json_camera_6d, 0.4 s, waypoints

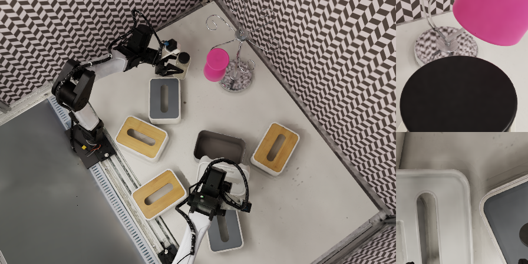R 91 216 1219, 39 9 92, -23 97 0, 67. L -66 -254 1354, 90 18 39, -2 92 -40, 56. Camera 1380, 0 -26 -96
{"right": {"position": [0.091, 0.216, 1.219], "rotation": [0.893, 0.209, -0.399, -0.228, 0.974, -0.002], "gripper": 0.067}, "left": {"position": [-0.066, -0.254, 1.354], "rotation": [0.429, -0.351, -0.832, -0.016, 0.918, -0.396], "gripper": 0.056}}

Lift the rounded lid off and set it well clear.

{"right": {"position": [0.087, 0.181, 1.233], "rotation": [0.871, 0.304, -0.387, -0.172, 0.925, 0.339], "gripper": 0.069}, "left": {"position": [-0.066, -0.253, 1.354], "rotation": [0.428, -0.350, -0.833, -0.022, 0.917, -0.397], "gripper": 0.017}}
